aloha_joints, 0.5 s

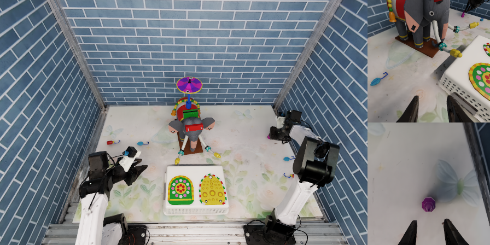R joints -20 117 83 -27 -6 -10, 472 -463 58, 50 -8 -86, -16 -99 0, 35. L joints 14 46 32 -34 51 38, 235 228 175, 59 -66 -46, -73 -68 3, 37. Camera -123 63 882, 64 -2 -77, -1 -100 1
[0.241, 0.799, 0.564, -0.587, 0.898, 0.668, 0.41, -0.342, 2.036, 1.452, -0.467, -0.099, -0.171, 0.38]

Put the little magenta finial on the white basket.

[0.514, 0.693, 0.404, -0.693, 1.107, 0.991, 0.41, -0.336, 2.048, 1.464, -0.474, -0.093, -0.165, 0.38]
